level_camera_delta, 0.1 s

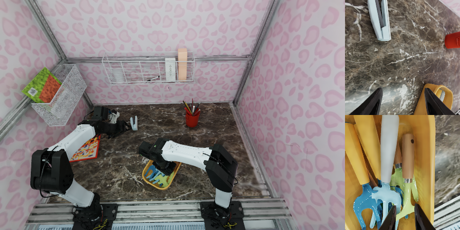R -42 777 316, 9 99 10, 81 -2 -58, 28. L -286 729 531, 47 76 45, 83 -55 6, 58. Camera 873, -1 75 66, 100 2 0

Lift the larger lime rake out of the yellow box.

R503511502501500501499 L500500500500500500499
